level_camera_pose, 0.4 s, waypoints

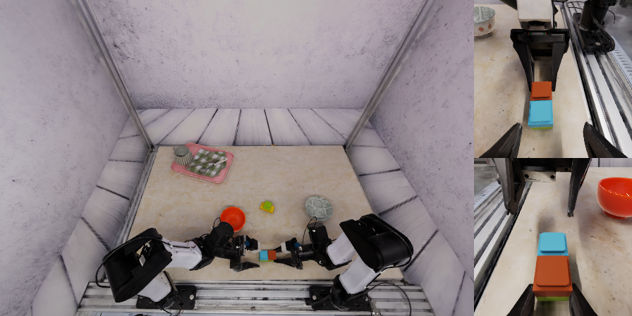R 154 870 232, -93 36 -1, -1 1 100, 30. L 65 826 219, 88 47 -5, -4 -2 -100, 60. Camera 895, 0 76 65, 100 0 0
R538718308407536499499501600030 L516707305588547495496498400060

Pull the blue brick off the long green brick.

R538718308407536499499501600000 L521713309589546502502501400060
